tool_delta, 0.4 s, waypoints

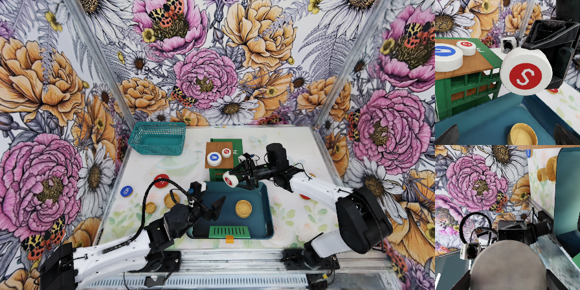R 53 658 378, -98 17 -14, 19 96 -20, 63. L -23 682 325, 66 15 74, 75 -26 -61, 87. Camera 886, -1 77 64, 100 2 0

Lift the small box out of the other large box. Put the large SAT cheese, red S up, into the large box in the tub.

R501500500498501499489 L522521504491513501501
